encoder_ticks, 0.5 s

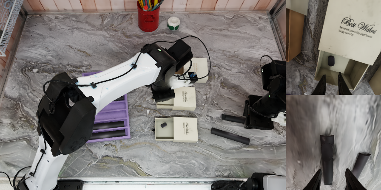R joints -8 86 48 -53 0 92, 223 -335 37, -3 1 -100, -98 18 4, 42. L joints -48 130 109 -59 0 29, 322 -51 47, 11 -11 -99, -97 -24 -9, 22. Camera 29 8 693, 40 1 -92, 0 -100 -1
1952,3029,2594,1447,2047,3100,42,1507,3530,3283,1377,2045,2373,22

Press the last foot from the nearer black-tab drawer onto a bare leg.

1955,3053,2557,1530,2044,3097,43,1507,3551,3271,1425,2047,2363,21
